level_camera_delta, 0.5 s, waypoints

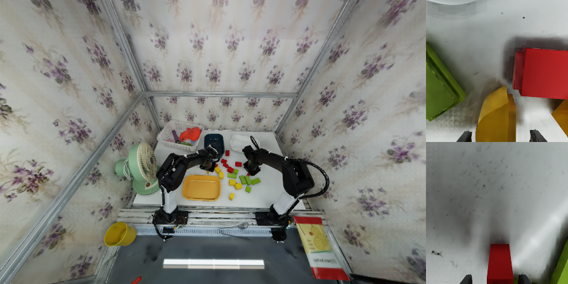R 281 817 432, 10 99 8, 57 1 -82, 30. L -18 827 465, 7 97 23, 96 0 -29, 40. Camera 854, 1 75 66, 100 -2 0

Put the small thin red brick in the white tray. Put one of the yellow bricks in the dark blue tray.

R501461503503498501470 L500461502502499498460
